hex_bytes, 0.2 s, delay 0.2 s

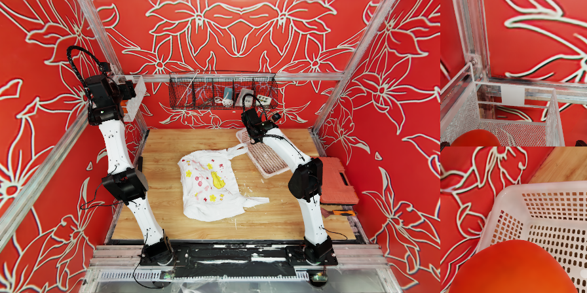R 215 652 663, 40 58 71, 60 42 -68, 70. L -431 407 697, -17 8 98, 99 1 17, 81. Camera 875, -1 77 64, 100 1 0

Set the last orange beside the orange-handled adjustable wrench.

858A4D74C7A97E68026658347FD69E8007CF7DE1CF
